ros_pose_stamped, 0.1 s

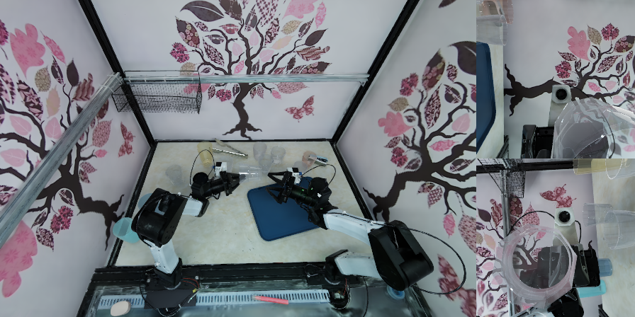R 297 -78 217, 49 87 -4, -6 -1 -100, 90. L 338 33 194, 34 -94 4, 2 5 100, 8. Camera -132 69 878, 64 -2 -76, -3 -100 1
right_pose: {position: {x: 0.2969, y: -0.0783, z: 0.2168}, orientation: {x: -0.693, y: 0.196, z: -0.160, w: 0.675}}
right_gripper: {position: 0.0904}
left_pose: {position: {x: 0.3383, y: 0.0331, z: 0.1944}, orientation: {x: 0.681, y: 0.133, z: 0.114, w: 0.711}}
left_gripper: {position: 0.0078}

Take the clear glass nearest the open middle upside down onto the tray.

right_pose: {position: {x: 0.3213, y: -0.0469, z: 0.2278}, orientation: {x: -0.683, y: 0.194, z: -0.184, w: 0.679}}
left_pose: {position: {x: 0.3380, y: 0.0327, z: 0.1944}, orientation: {x: 0.681, y: 0.132, z: 0.114, w: 0.711}}
left_gripper: {position: 0.0000}
